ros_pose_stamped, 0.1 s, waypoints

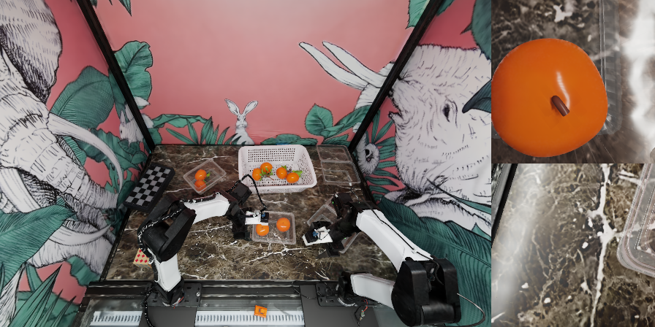R 144 -204 97, -13 51 -85, 97 24 -1, 81. L 229 29 36, -10 -46 -88, -99 10 7, 79. Camera -122 61 882, 64 -1 -77, 0 -100 1
right_pose: {position: {x: 0.1438, y: -0.2043, z: 0.0969}, orientation: {x: -0.593, y: -0.756, z: -0.168, w: 0.219}}
right_gripper: {position: 0.0805}
left_pose: {position: {x: 0.2288, y: 0.0294, z: 0.0361}, orientation: {x: 0.658, y: -0.712, z: 0.139, w: 0.201}}
left_gripper: {position: 0.0790}

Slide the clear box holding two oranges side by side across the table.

right_pose: {position: {x: 0.1437, y: -0.2040, z: 0.0967}, orientation: {x: -0.596, y: -0.754, z: -0.168, w: 0.218}}
right_gripper: {position: 0.0799}
left_pose: {position: {x: 0.2347, y: 0.0254, z: 0.0446}, orientation: {x: 0.659, y: -0.709, z: 0.165, w: 0.188}}
left_gripper: {position: 0.0801}
